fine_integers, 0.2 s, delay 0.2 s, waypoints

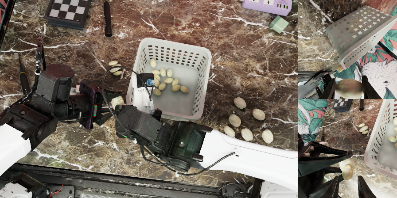R 206 57 181, 59 49 -64, 16 -85 -50, 29. L 232 83 161, 29 -74 -61, 77 -19 61, 40. Camera -10 -7 883, 33 0 -94, -1 -100 -1
20587,5652,18147,-24389,190,-8672,2906,23153,8302,16059,19127,11426,-1843,4050

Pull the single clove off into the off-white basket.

21714,6391,17675,-24216,468,-9175,2950,23130,8312,15995,19163,11429,-2042,0
